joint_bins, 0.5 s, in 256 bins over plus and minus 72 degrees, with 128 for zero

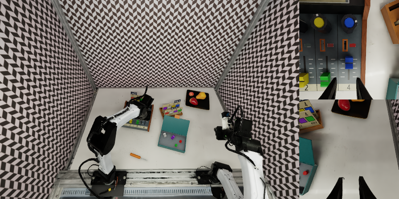R joints -18 40 44 -53 -12 -14, 215 -334 187, 65 0 -76, 0 -100 0, 24. L joints -32 103 78 -45 -8 -21, 357 105 100, 34 -7 -94, -19 -98 1, 30. Camera -123 71 879, 64 0 -77, -1 -100 0

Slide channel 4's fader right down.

128 128 128 128 128 128 68 128 128 128 129 128 128 89
